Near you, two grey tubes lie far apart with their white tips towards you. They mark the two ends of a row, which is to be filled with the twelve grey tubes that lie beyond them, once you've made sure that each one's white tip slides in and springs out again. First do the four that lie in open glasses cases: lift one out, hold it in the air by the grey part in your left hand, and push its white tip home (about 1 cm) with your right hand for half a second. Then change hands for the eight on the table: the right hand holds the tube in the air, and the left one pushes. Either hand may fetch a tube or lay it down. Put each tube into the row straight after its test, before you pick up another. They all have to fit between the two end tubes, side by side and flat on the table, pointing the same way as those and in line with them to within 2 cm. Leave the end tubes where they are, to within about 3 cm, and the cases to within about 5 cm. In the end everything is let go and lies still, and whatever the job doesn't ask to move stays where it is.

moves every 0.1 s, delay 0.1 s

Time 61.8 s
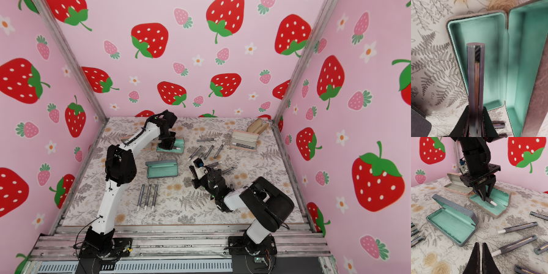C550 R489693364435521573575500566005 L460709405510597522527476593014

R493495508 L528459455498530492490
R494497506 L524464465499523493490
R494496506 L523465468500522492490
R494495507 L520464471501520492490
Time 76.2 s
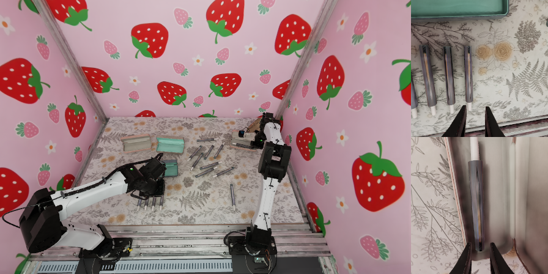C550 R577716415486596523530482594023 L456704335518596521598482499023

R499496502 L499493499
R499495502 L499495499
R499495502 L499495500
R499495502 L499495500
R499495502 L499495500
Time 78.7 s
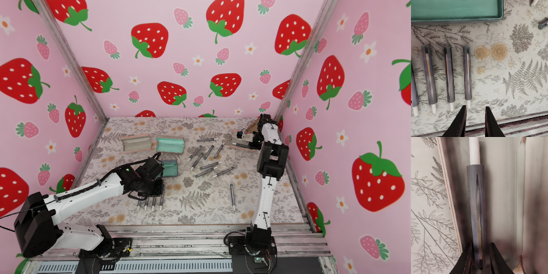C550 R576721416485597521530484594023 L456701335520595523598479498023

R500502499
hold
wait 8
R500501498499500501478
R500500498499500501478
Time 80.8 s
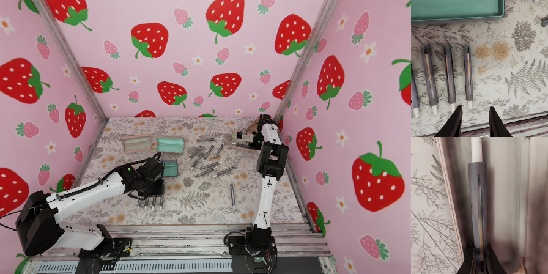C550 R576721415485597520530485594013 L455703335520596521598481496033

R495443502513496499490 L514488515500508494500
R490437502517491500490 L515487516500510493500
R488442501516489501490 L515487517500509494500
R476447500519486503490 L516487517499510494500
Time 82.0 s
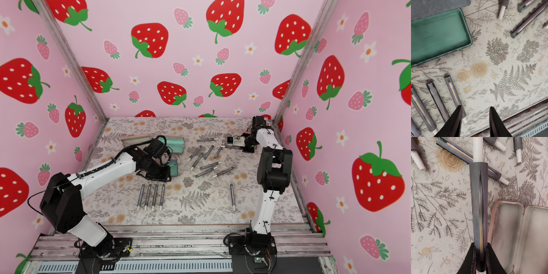C550 R554706403471590534504466594013 L463699349532594510592471474033

R461467502524484505490 L515488514498511494500
R460467503525484505490 L515488515498511493500
R464469502524485505490 L513489513498510493500
R461469500524484505490 L513489514498510493500
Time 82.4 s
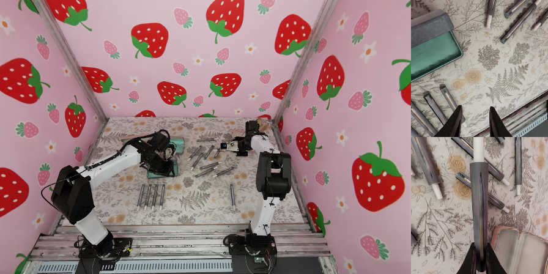C550 R543706398463585539493456589013 L467697355536593505589468467033

R460467500525483506490 L513488513497511493500
R463468501524485505490 L514488513498510493500
R461467499524484506490 L514488513498511493500
R459467499525484506490 L513489512497511493500
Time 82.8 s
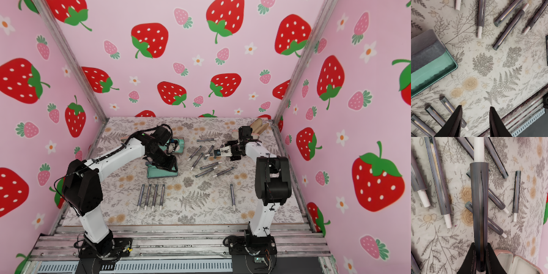C550 R532706394455579542482446582013 L470695359539592500584464459033

R463467499523485506490 L513489512497510493500
R460467498524484507490 L512490512497510493500
R458466498525484507490 L512490511496511493500
R462467497523485507490 L512489510496510494500
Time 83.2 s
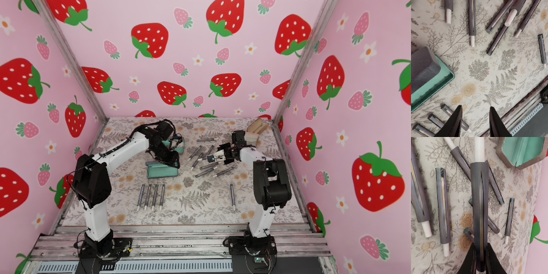C550 R520706390446573543473437573013 L473694364542591495579461453033

R460467496524484507490 L512489511496510493500
R462465497524485508490 L511490508496510494500
R463466497523486508490 L510491508496510494500
R473466500520489507490 L508493503496507495500
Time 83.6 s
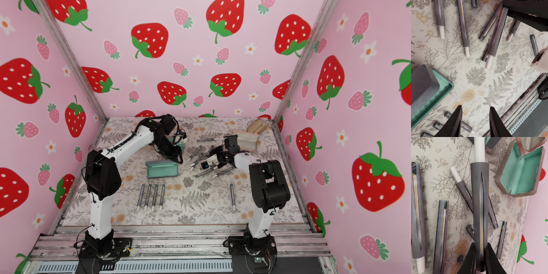C550 R509706386438566542465429561013 L476692370544589490573458446033

R477465503519491507490 L506493501496506495500
R480467502518492506490 L506493500496505495500
R480469500517492506490 L507492503496505494500
R481470499516492506490 L506494503496504495500
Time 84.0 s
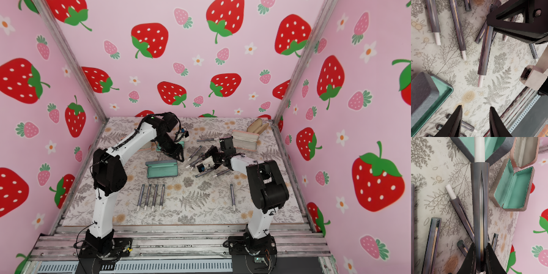C550 R503705385433562542463424553013 L477691371545588486569456442033

R484470501515493506490 L505495502496504495500
R486470501515494506490 L505495500496503496500
R486472501514494506490 L505494500497503496500
R486473500514494506490 L505494500497503495500
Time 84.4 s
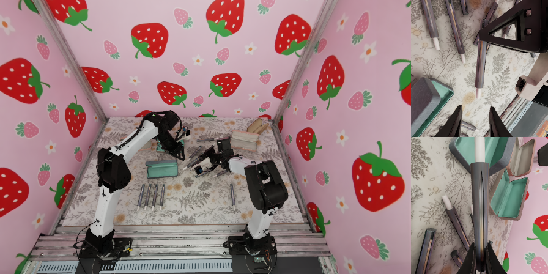C550 R499704383430559541461421548013 L478691373545588483566454440033

R486473500514494506490 L505494501497502495500
R490474501512495505490 L505496500497502496500
R492475502511496505490 L504496500497501496500
R495475504511497505490 L503497498497500496500
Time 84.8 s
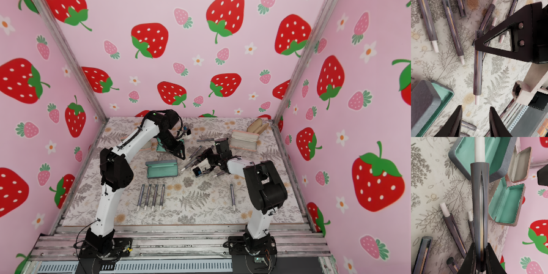C550 R496704382429557541461419544013 L479690374545587482565454439033

R495475504510497505490 L503496498497500496500
R495475503510497504490 L504496499497500496500
R496476503510497504490 L503496499498500496500
R496477503509497504490 L503497500498500497500
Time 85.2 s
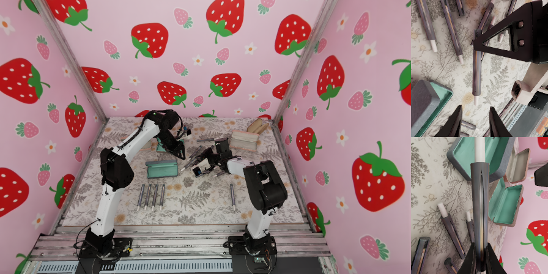C550 R496702383428555541461418541013 L479690373547586481564452440033

R497481503507498503490 L502498499
R498488502505499502490 L502499500
R500496501
hold
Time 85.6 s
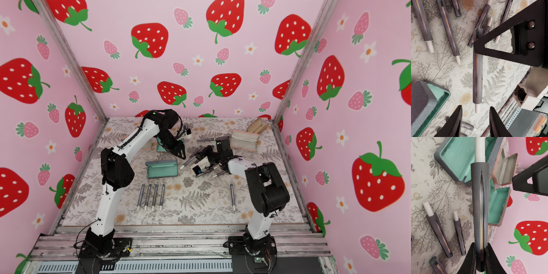C550 R495697383425550544463414535013 L480689373548585479563450440033

hold
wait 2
L504508498
L507514496501498500500
L509519495
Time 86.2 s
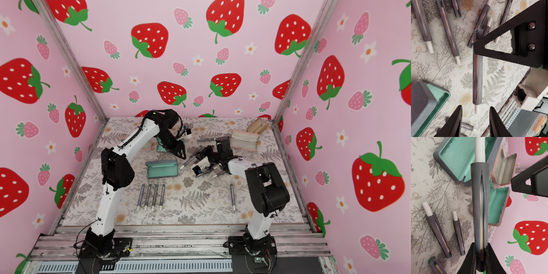C550 R495697383425550544463414534013 L479692373547585478563449441033

L508507498503497499500
L512493502507498497500
R499496502 L512490503508499497500
R499496502 L510492501507499498500
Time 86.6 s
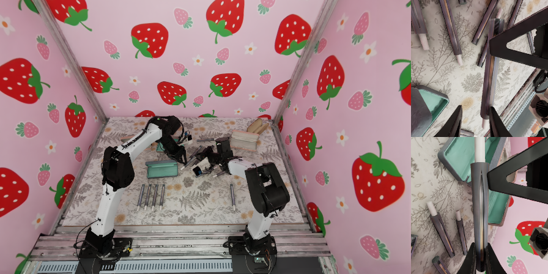C550 R495699383426551543462414535013 L480699372547585476565448444033

R499496502 L510495500506499498500
R499495503 L511496499506500498500
R498494503 L512498499505500498500
R498494503 L513499498505500499500
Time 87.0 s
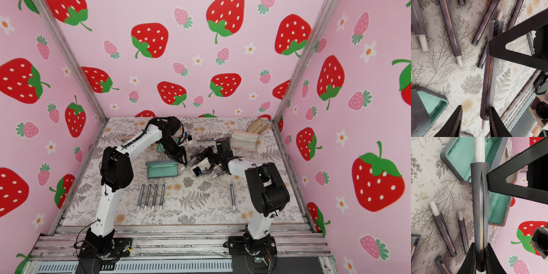C550 R496699382426552543461415536013 L481699372548585477565448444033

R497493503 L512499498505500499500
R496492503502499503490 L511498498504500499500
R496492503502499503490 L511497498504501499500
R496492503502499503490 L511497497504501499500
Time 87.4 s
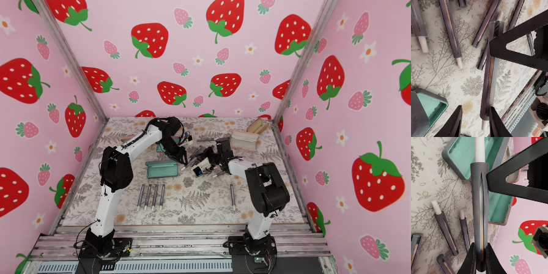C550 R496700382427553543461416537013 L481700372548585478565449445033

R496492503502499503490 L511497497504501499500
R496492503502499503490 L511497497504501499500
R496492502502499503490 L510497497503501499500
R496493502 L508498497
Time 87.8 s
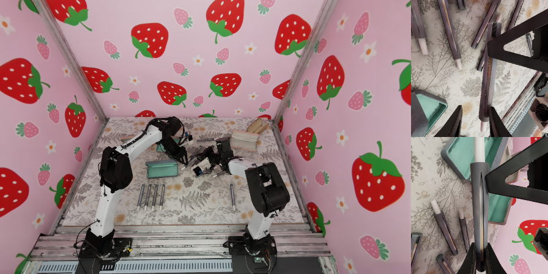C550 R495698383425550544463414535013 L484699371549585480564449443033

L502499499
R505514495496502495490 L494498503
R507520493494502493490 L492497505
R508521493494502493490 L492497504
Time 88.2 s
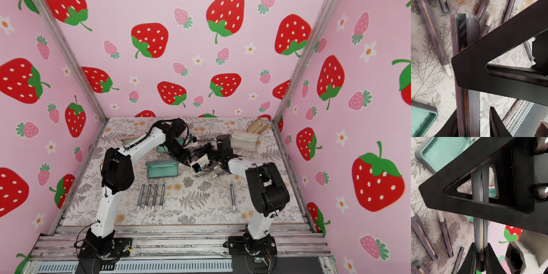C550 R493693385422543545467410530013 L487700370549585480563449441033

R508519495494502494490 L495497502
R507515496496502495490 L497497500
R506512497497501496490 L499497498
R504508498 L499498498
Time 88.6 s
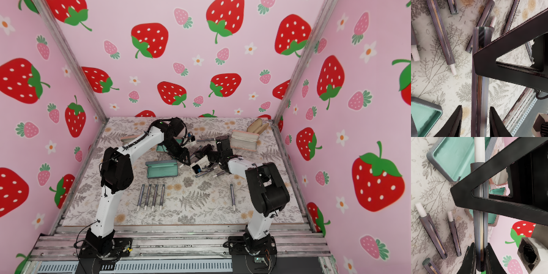C550 R494696384425549544464413535013 L485700371549585480564449442033

R502504499 L499498498
R501502499 L499498498
L500498499
L500498499
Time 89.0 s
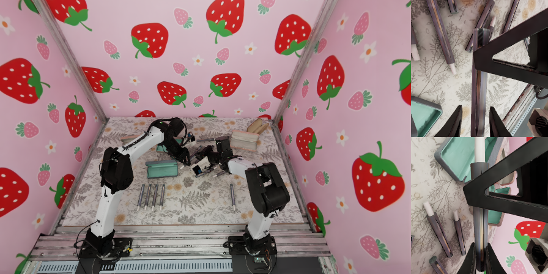C550 R495698383425551543462414535013 L485700371549585480564449442033

hold
R499498501
R499498501
R499498501
R499498501
R499498501
R499498501
R499498501 L500499501501500500466
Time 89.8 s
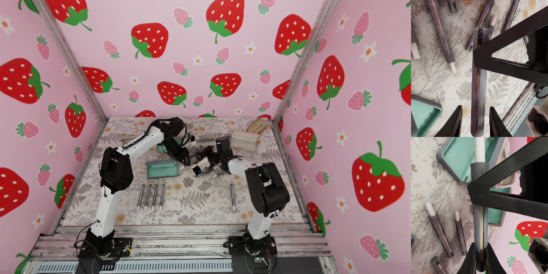C550 R495698383425551543462415536013 L485699371549585480564450442033

R499498501 L500499501501500500466
R499498501 L500500501501500500486
L500501501501500501486
L500501501501500501486
